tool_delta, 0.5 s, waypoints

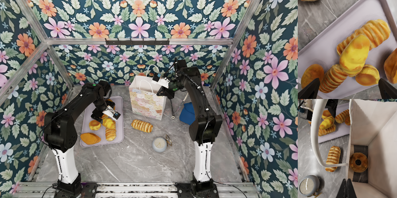R 55 627 541, -68 72 13, 20 2 98, 2. L -260 768 486, 4 100 1, -48 3 -88, 94. Camera 893, 0 78 63, 100 0 0

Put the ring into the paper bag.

R500500500500500500498 L500503543499500506501
